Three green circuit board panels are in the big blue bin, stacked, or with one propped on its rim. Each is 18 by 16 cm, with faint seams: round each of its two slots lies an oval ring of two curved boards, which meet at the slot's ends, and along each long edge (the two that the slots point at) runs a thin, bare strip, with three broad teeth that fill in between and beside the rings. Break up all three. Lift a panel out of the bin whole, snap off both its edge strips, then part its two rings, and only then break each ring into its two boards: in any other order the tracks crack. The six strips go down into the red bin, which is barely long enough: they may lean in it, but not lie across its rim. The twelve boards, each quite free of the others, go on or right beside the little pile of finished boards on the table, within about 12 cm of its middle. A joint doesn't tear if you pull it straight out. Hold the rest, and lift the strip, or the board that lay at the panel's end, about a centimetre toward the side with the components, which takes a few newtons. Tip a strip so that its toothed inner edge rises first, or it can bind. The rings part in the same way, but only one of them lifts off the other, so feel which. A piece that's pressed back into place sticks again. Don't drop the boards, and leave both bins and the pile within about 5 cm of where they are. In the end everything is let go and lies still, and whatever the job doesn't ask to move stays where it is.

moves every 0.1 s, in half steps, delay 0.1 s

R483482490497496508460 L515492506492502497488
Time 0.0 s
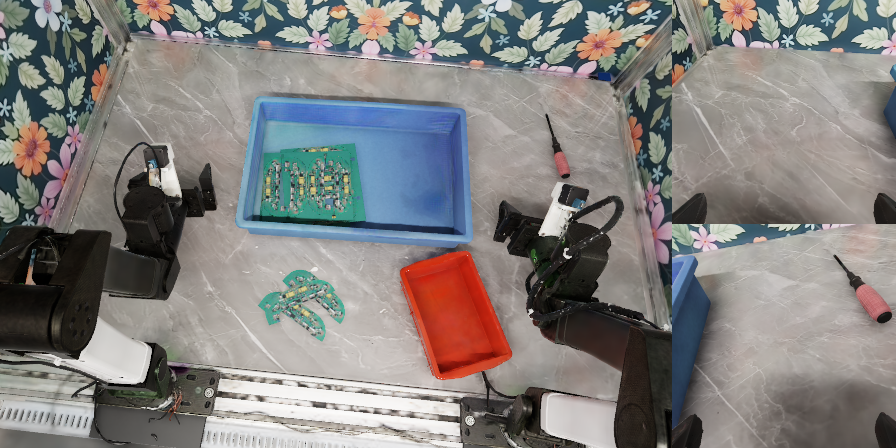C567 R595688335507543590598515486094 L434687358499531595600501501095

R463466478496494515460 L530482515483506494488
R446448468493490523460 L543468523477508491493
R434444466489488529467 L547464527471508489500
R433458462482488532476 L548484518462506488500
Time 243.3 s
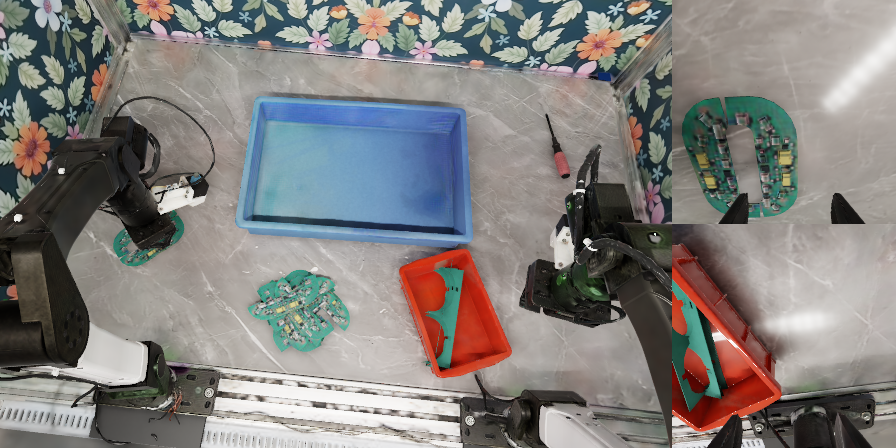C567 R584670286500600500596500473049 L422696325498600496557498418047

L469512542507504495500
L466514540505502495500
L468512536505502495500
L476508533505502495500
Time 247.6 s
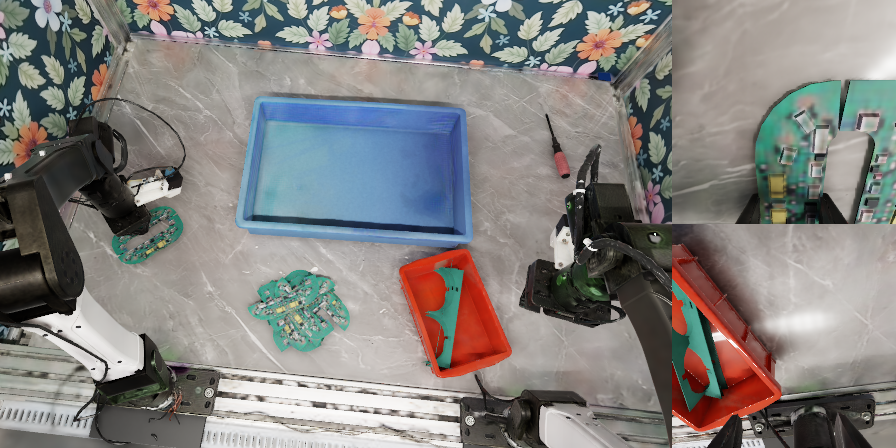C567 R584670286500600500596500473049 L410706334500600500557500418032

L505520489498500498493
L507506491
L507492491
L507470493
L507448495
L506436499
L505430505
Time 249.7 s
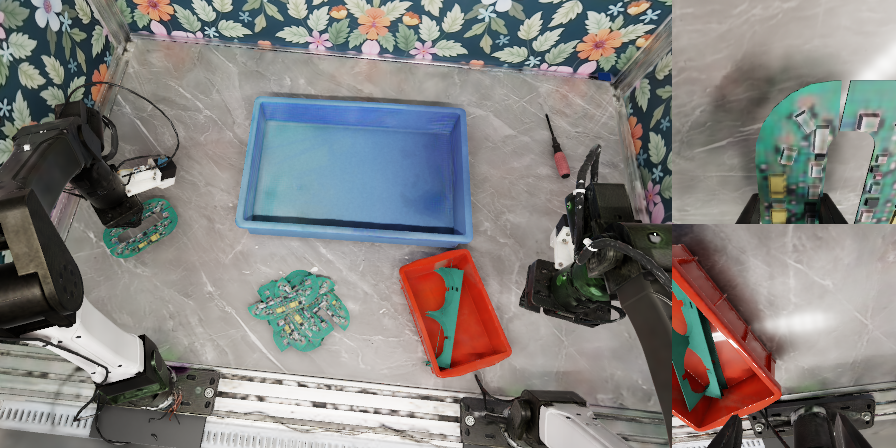C567 R584670286500600500596500473049 L411696334500600499557499418032

L538432443511492511490
L547424422512490515490
L559452421508488515490
L562482426504486516490
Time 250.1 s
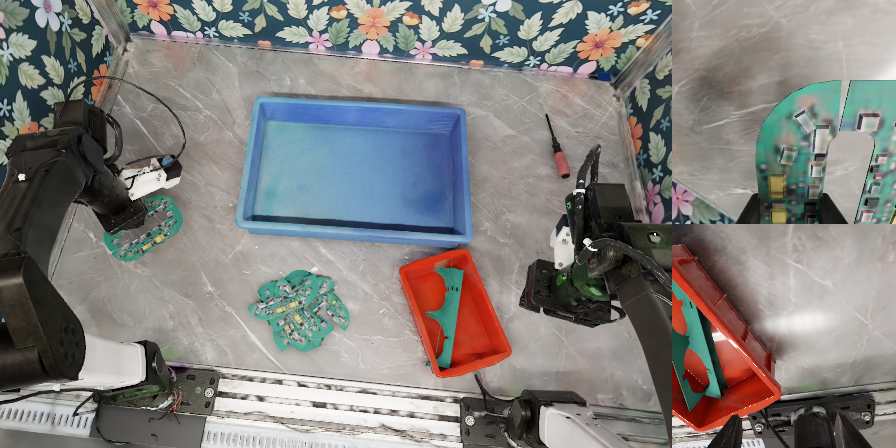C567 R584670286500600500596500473049 L420681326496599512557513419032

L559506435502484514490
L558514443502480516490
L557512451506478517490
L557512455510478517490
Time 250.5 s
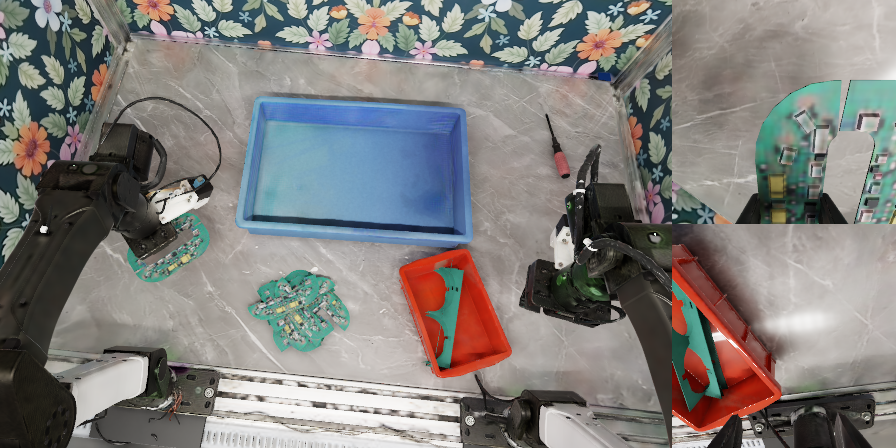C567 R584670286500600500596500473049 L434680317491598515557517419032

L530512468508478515490
L529514470508476515490
L535512472510476517490
L554516463512480519490
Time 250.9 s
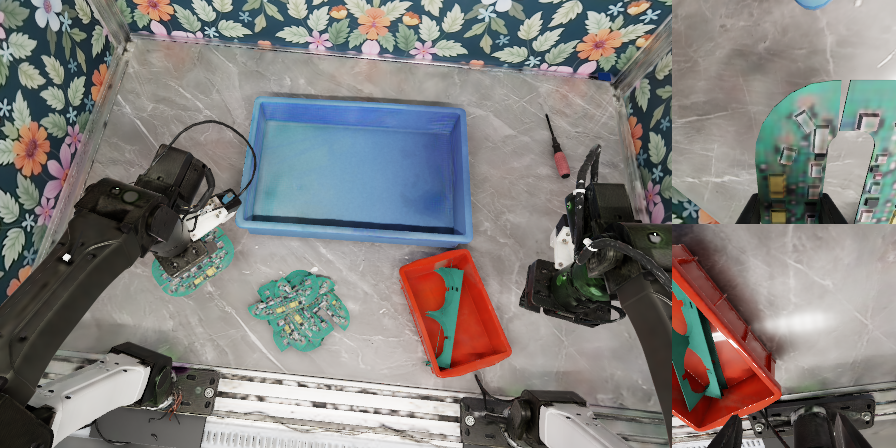C567 R584670286500600500596500473049 L444681312487597519559523422032

L533514472510480515490
L530518478512476517490
L534522482512474519490
L554526478514480520490
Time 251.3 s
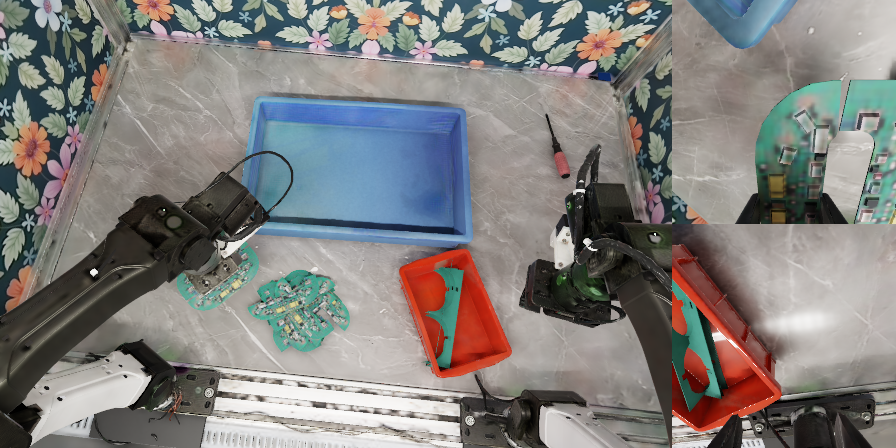C567 R584670286500600500596500473049 L454682306482596522560528425032

L537518490514480516490
L538510498520478514490
L548508498524478513490
L565512490524482515490
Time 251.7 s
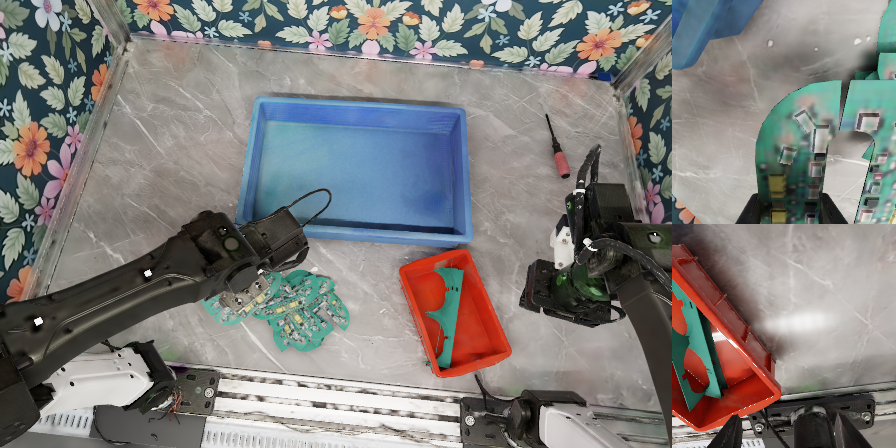C567 R584670286500600500596500473049 L464685301476594524561534428032

L546512497520484514490
L542510499522482514490
L546510499522482514490
L563514491524486517490
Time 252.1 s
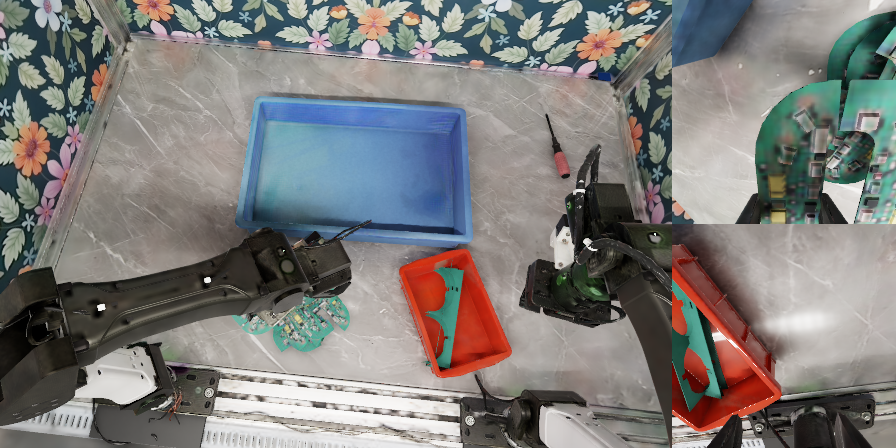C567 R584670286500600500596500473049 L474687298471591528562541433032

L546514495520488514490
L540516497520486516490
L540520497522486516490
L530530502520490516490
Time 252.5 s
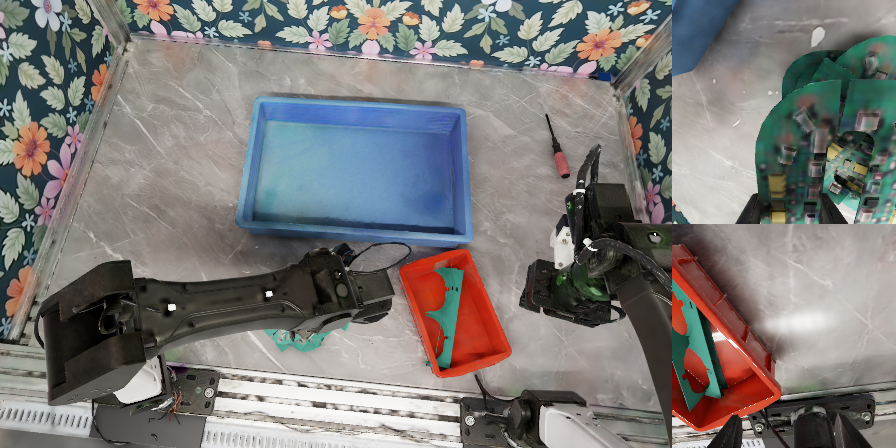C567 R584670286500600500596500473049 L486690295467589532564546438032

L510540503516494514490
L489542513513496511490
L488544518513496509490
L486548518511498509490
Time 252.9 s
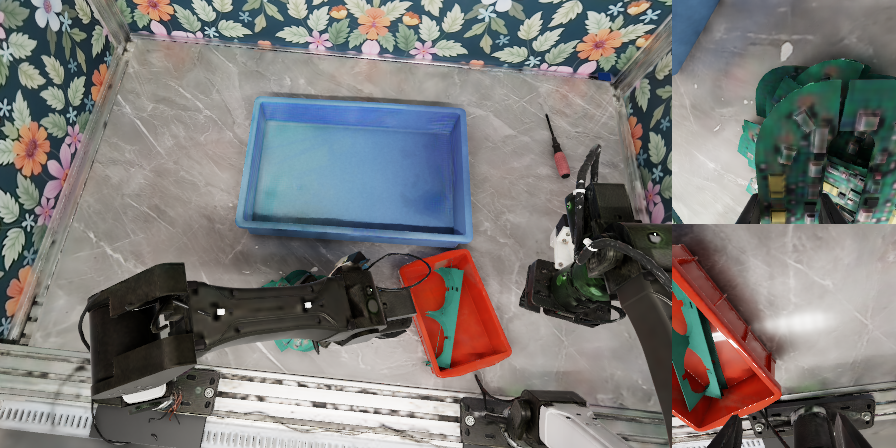C567 R584670286500600500596500473049 L489694293464587533564548441032

L486546518511500511490
L486534518511500509490
L488526516509500509490
L488512516509500509490
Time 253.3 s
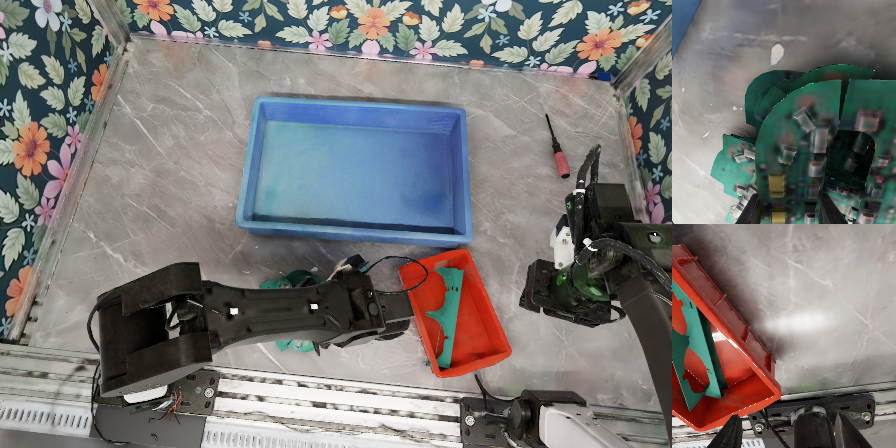C567 R584670286500600500596500473049 L489698293464587533564549441032

L486498514509500509490
L484486514509500511490
L484476514509500511490
L486468516509500509490
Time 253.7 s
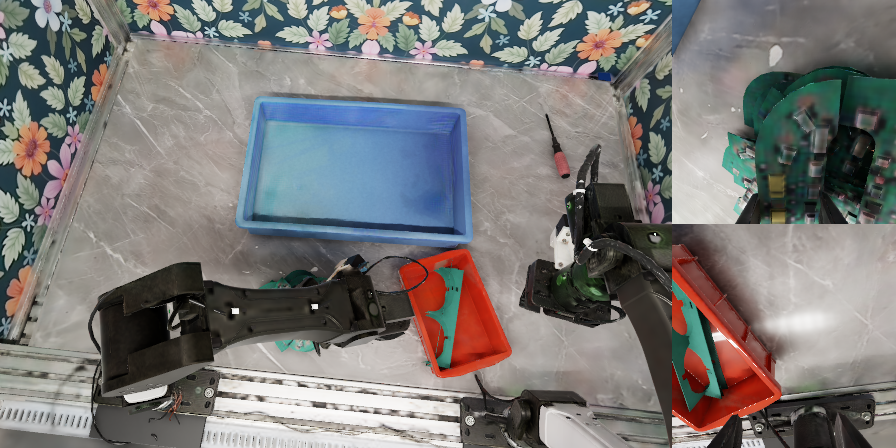C567 R584670286500600500596500473049 L489697293463587533564549441032

L486464516509502509490
L484470516509502509490
L484478514509502509490
L484486514509502509490
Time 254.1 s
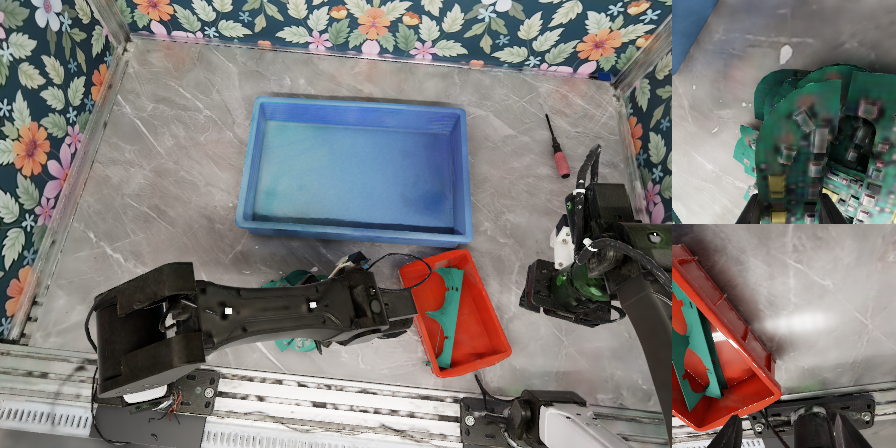C567 R584670286500600500596500473049 L489694293463587533564550441032

L486490516509502507490
L488490516509502507490
L488490516509502507490
L489492513509502505490
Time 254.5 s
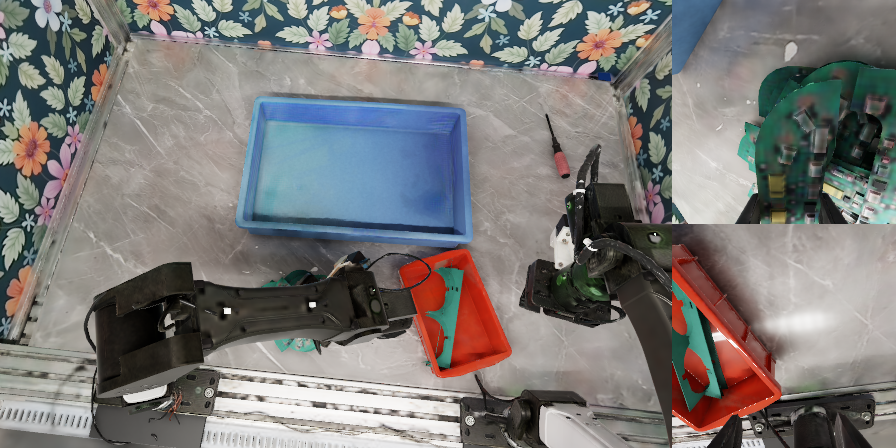C567 R584670286500600500596500473049 L488693293462586534563551442032

L491494511506500503490
L495496507
L495500505
hold
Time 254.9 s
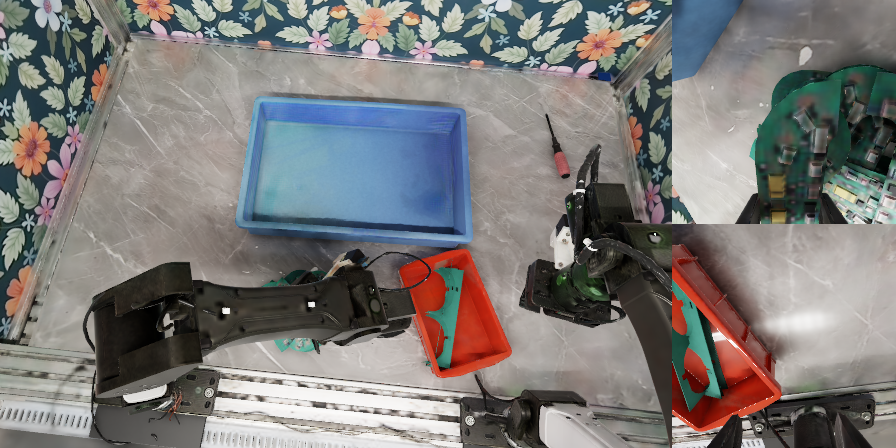C567 R584670286500600500596500473049 L487692295461584537562554443032

hold
hold
hold
hold
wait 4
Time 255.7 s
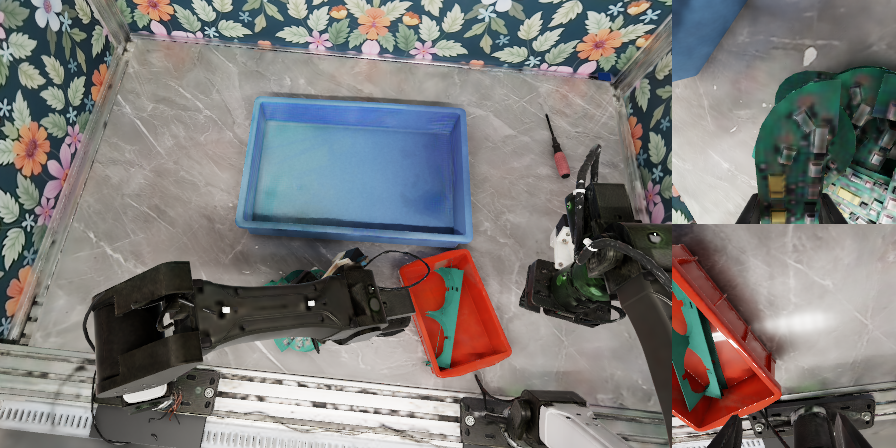C567 R584670286500600500596500473049 L487692295461584537562554443032

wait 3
L502502498492506499490
L502504498484512500490
L502506496472522499490
L503508494464530498490
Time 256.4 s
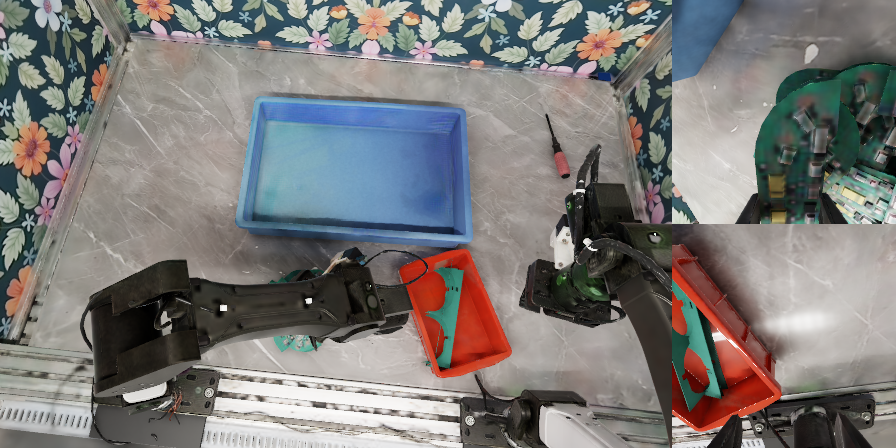C567 R584670286500600500596500473049 L486692295461585534560552439032

L505510491459538497490
L507512489457542495490
L509512487457546491490
L511514487456548489490
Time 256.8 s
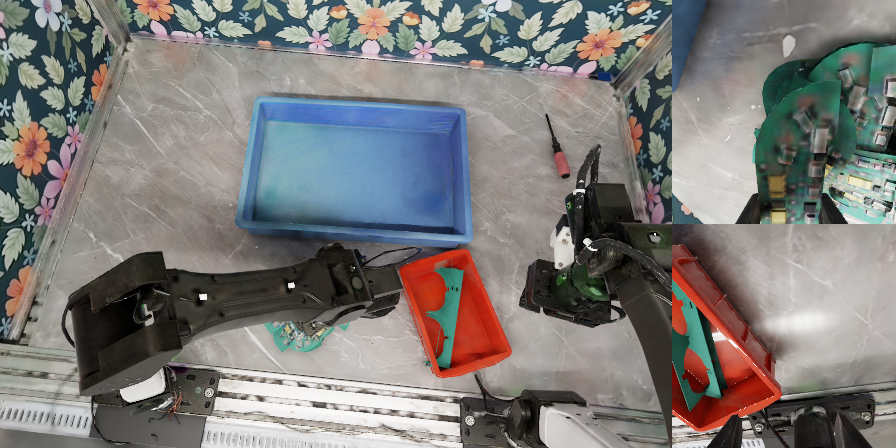C567 R584670286500600500596500473049 L484693295466591524550539423032

L514512486458550487490
L517512488462552482490
L517512488463554480490
L517512488465554478490
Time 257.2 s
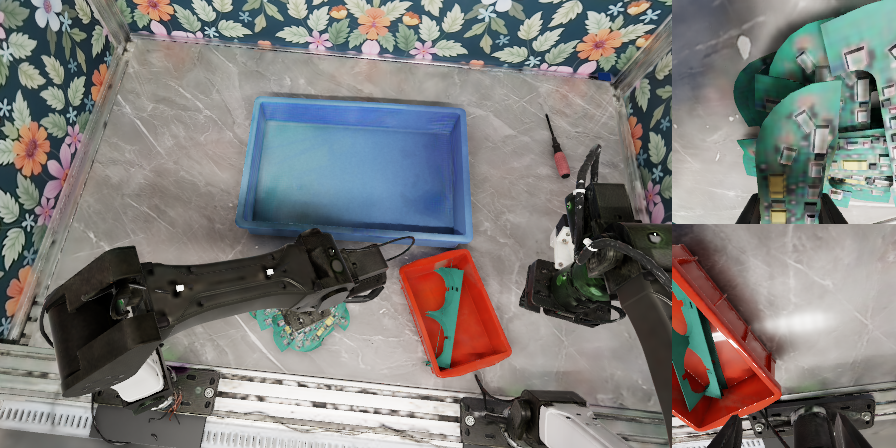C567 R584670286500600500596500473049 L483694294475596513535521409032

L521510489469556475490
L521512489471556473490
L523510489474558471490
L523510491478556468490
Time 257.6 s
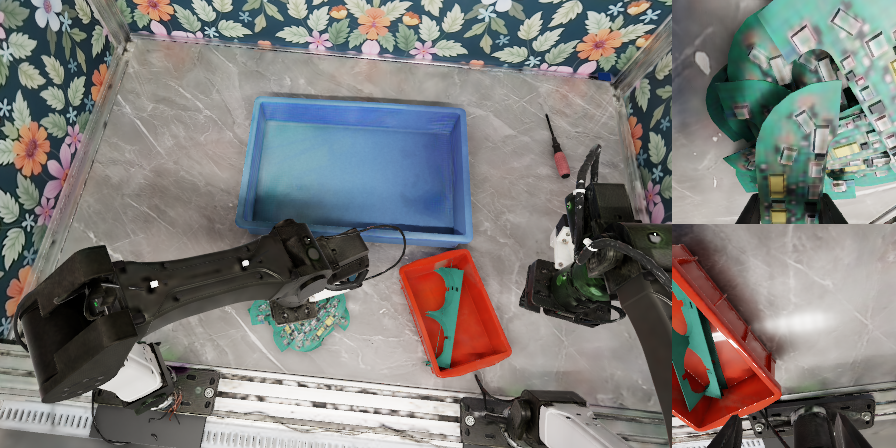C567 R584670286500600500596500473049 L482695294485599504515506401032

L523516491483550472490
L521524491485544474490
L523530493489532479490
L524530495492522483490
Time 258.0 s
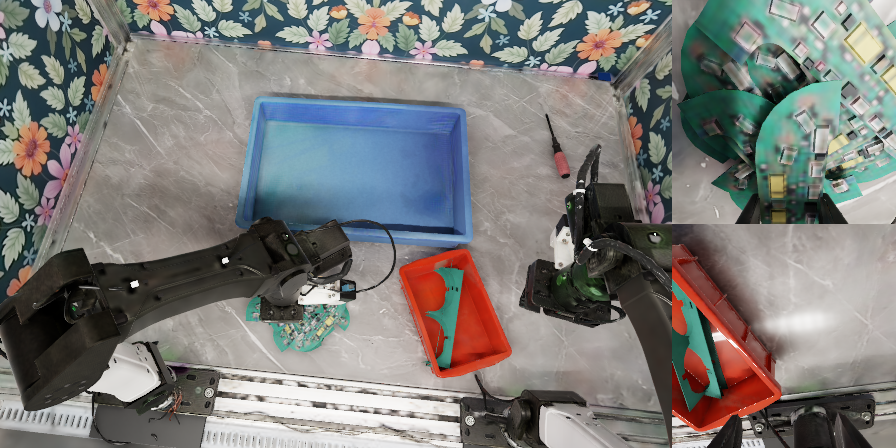C567 R584670286500600500596500473049 L481699293493600498497498400032

L528518497496514486490
L528510499497510488490
L524506497497508490514
L522506495495508491510
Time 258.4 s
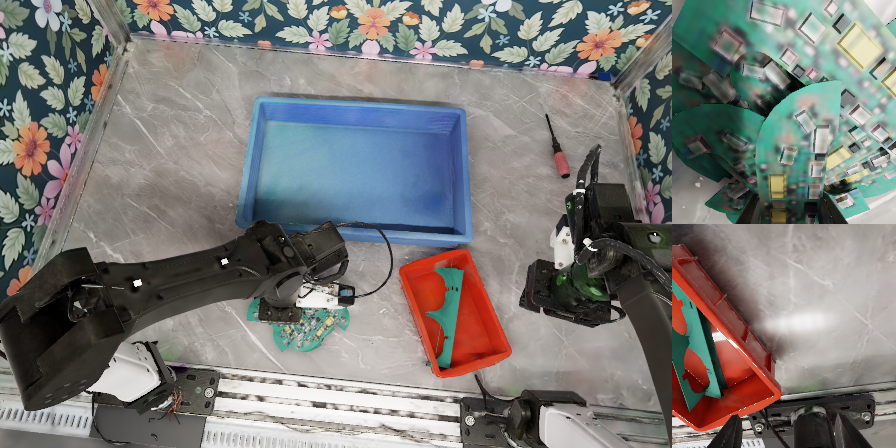C567 R584670286500600500596500473049 L482700293496600499493499400034

L519506494495506493507
L519506494495506493500
L515506494495504495500
L510506497496504496500
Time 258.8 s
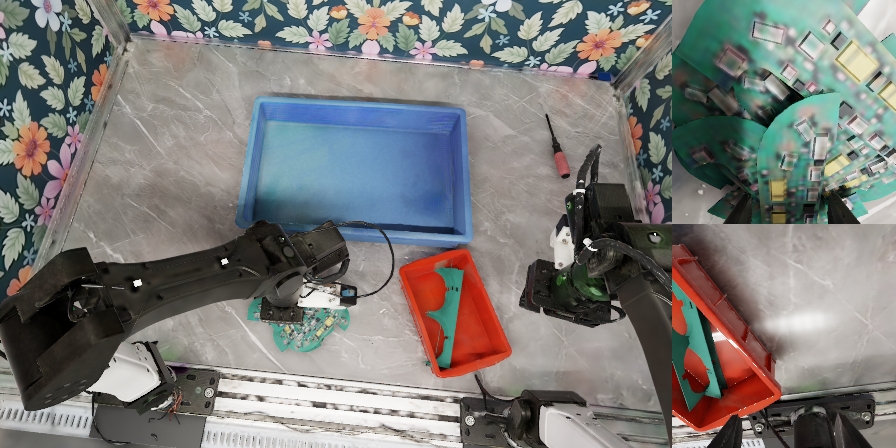C567 R584670286500600500596500473049 L484700293499600498492498400043

L502484498
L496464498
L468438504500500500517
L445418511502500500517
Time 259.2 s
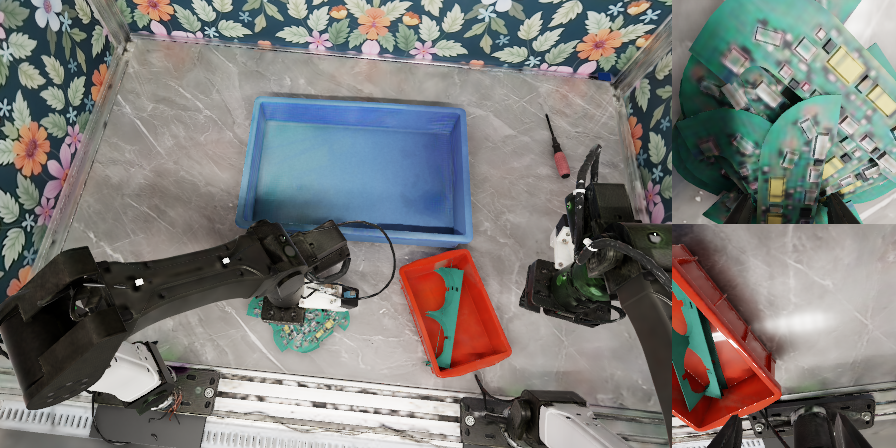C567 R584670286500600500596500473049 L483699292499600496490496401049

L423416515504498500511
L415426514
L409442511501504506500
L432460504499504506500
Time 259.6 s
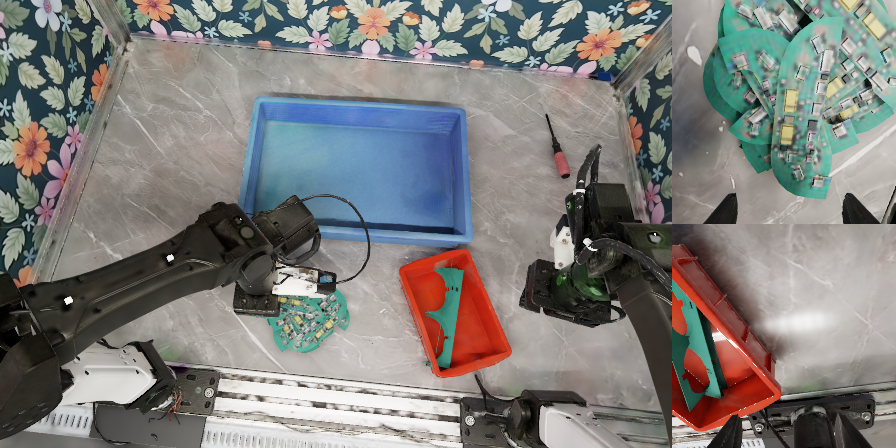C567 R584670286500600500596500473049 L472688296502600498493498400059

L432462502501506506500
L426460505501506506500
L413452510503504506500
L432460506503504506500
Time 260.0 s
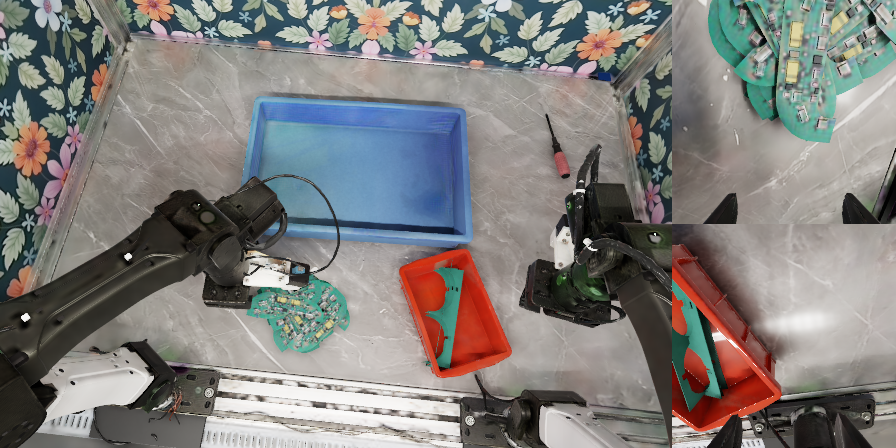C567 R584670286500600500596500473049 L462683298502600498493498400059

L434460504501508506500
L434458506503508506500
L431454510504504504500
L438456505504506504500
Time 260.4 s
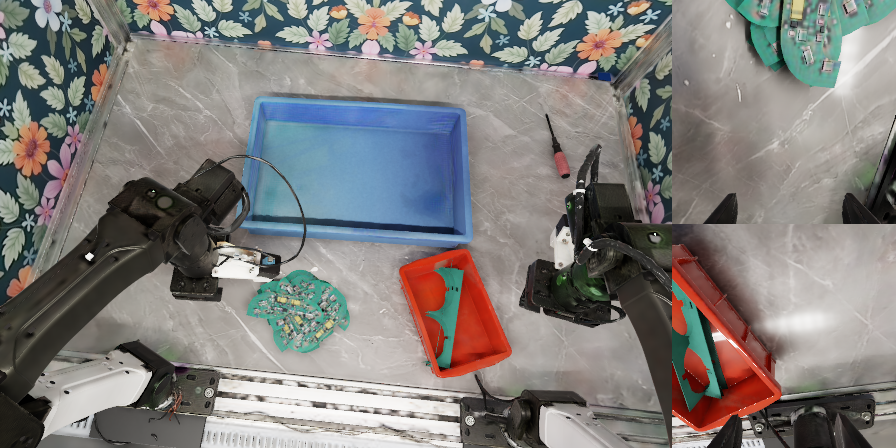C567 R584670286500600500596500473049 L452679299501600497494497400059

L456466501503508506500
L462472498501508506500
L466474500503506506500
L466472502502502504500
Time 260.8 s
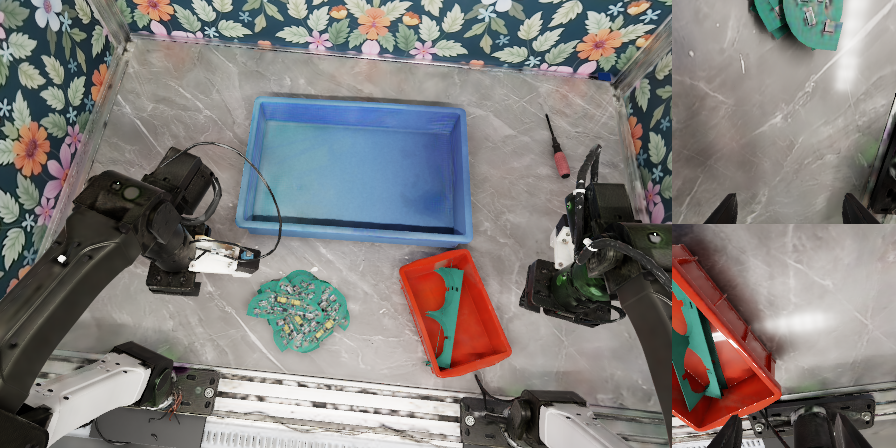C567 R584670286500600500596500473049 L447676300501600497491497400059

L470472502504502504500
L472474499504502504500
L474476499504502504500
L474476499
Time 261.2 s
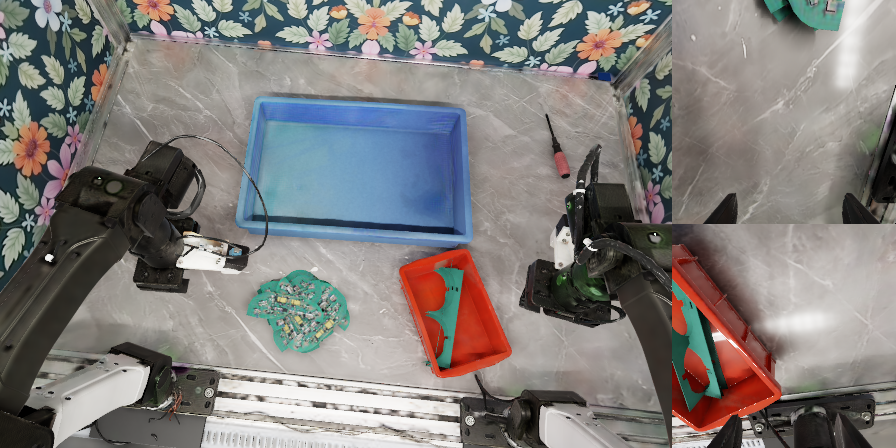C567 R584670286500600500596500473049 L444674301501600497491497400059

L476476501
L482478498
L486480498
L490484497
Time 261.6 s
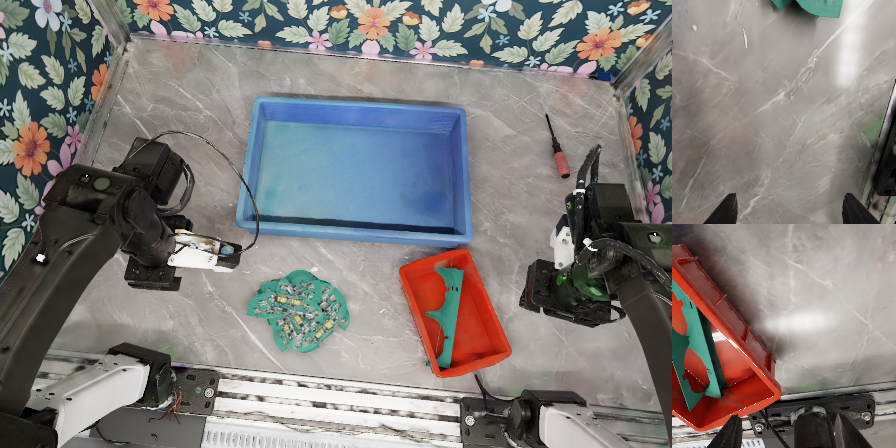C567 R584670286500600500596500473049 L442673301501600497490498401059

L490484497
L490484497
L490484497
L492486499
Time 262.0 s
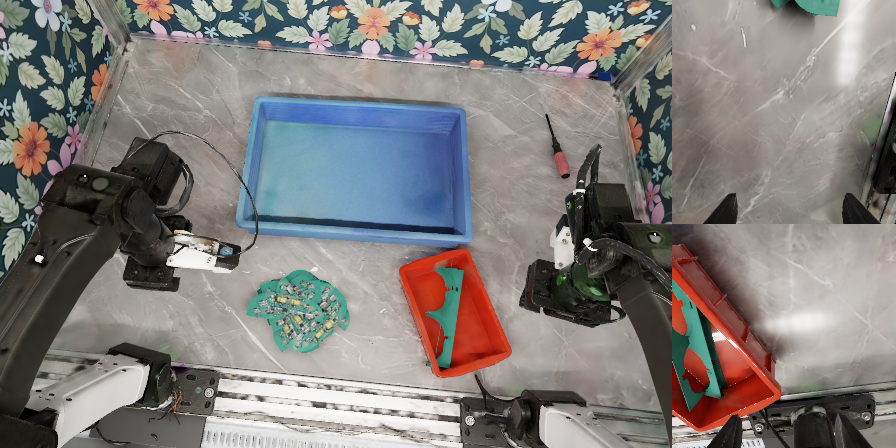C567 R584670286500600500596500473049 L441672301501600498490498401059

L494492499
L496498498
hold
hold
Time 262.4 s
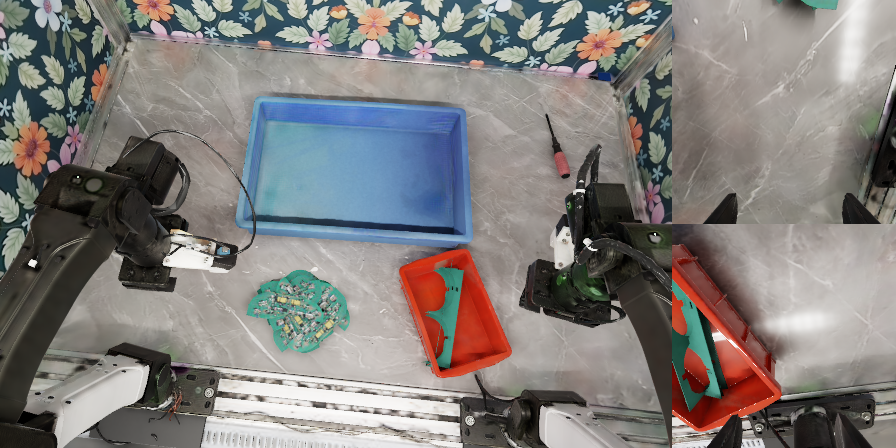C567 R584670286500600500596500473049 L441671301500600499490499400059

hold
hold
hold
hold
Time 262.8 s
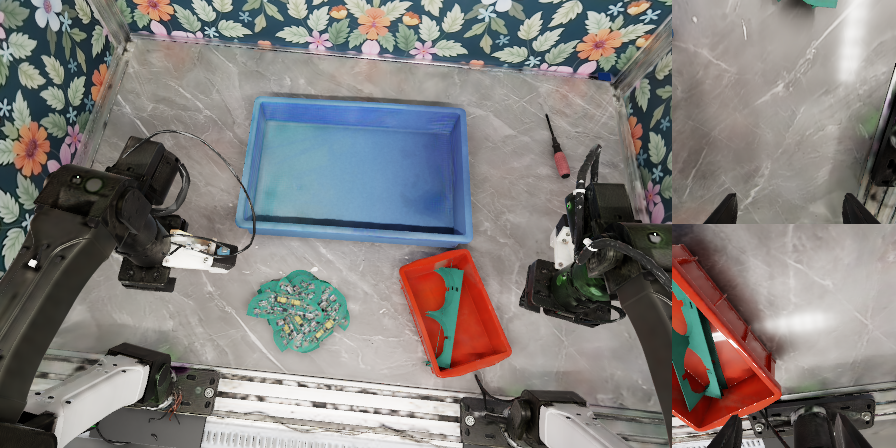C567 R584670286500600500596500473049 L440671301500600499490499400059

hold
hold
hold
hold
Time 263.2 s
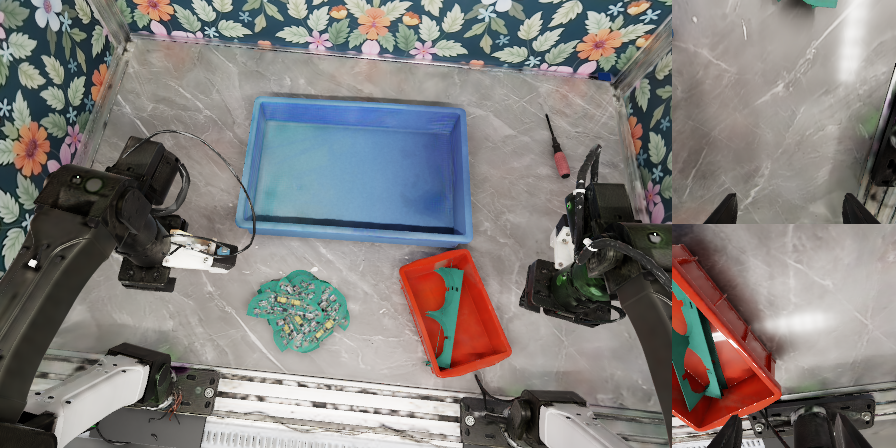C567 R584670286500600500596500473049 L440671301500600499490499400059

hold
hold
hold
hold
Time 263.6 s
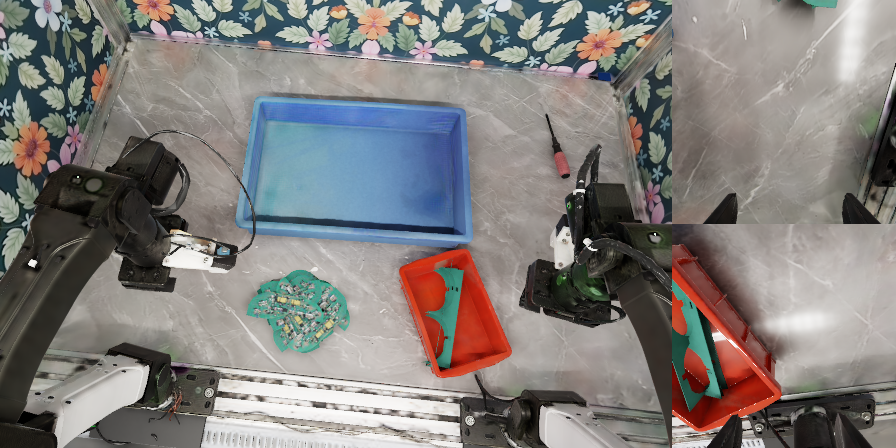C567 R584670286500600500596500473049 L440671301500600499490499400059

done
